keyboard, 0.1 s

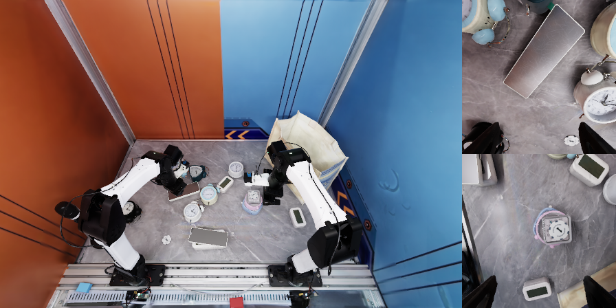R 138 689 380, -25 97 5, 12 -2 99, 93. L -263 773 446, -3 99 11, 85 8 -53, 80. Camera 901, 0 76 65, 100 0 0

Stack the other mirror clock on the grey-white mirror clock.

R> a1 L> d2 f4 w4 k1 e4 x1
